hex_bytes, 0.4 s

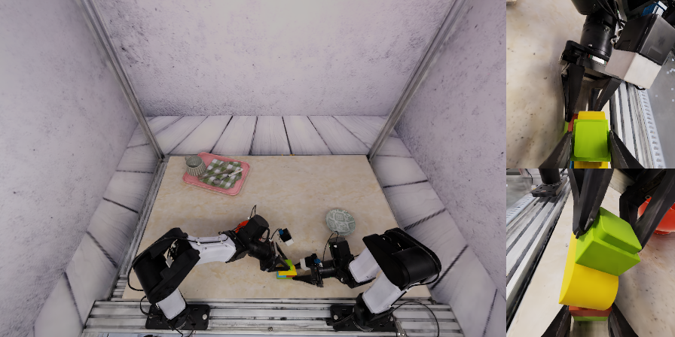R 154 870 232, -93 36 -1, -1 1 100, 30. L 109 809 247, 82 52 -24, 5 -48 -88, 31. Camera 895, 0 76 65, 100 0 0

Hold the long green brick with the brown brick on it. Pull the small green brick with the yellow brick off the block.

800800800800800800FFF7FF80A7F780280A805FFF
